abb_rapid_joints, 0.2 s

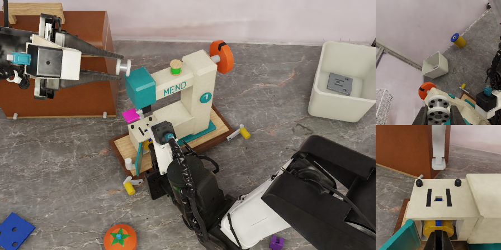R joints 50 119 44 58 20 6, 358 37 66, 84 47 -28, 49 -87 0, 6. L joints -11 87 82 -37 69 89, 320 83 335, 7 -97 -25, -68 14 -72, 21. Camera -29 0 681, 59 -4 -81, -2 -100 4
T_ROB_R: MoveAbsJ [50.1,119.1,43.8,57.7,19.8,6.3], vmax, fine, tool0;
T_ROB_R: g_MoveTo 6.4;
T_ROB_L: MoveAbsJ [-11.1,86.8,81.7,-37.0,68.8,89.4], vmax, fine, tool0;
T_ROB_L: g_MoveTo 21.1;

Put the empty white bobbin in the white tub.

T_ROB_R: MoveAbsJ [49.7,119.9,45.3,57.0,19.5,6.1], vmax, fine, tool0;
T_ROB_R: g_MoveTo 0.0;
T_ROB_L: g_MoveTo 10.8;
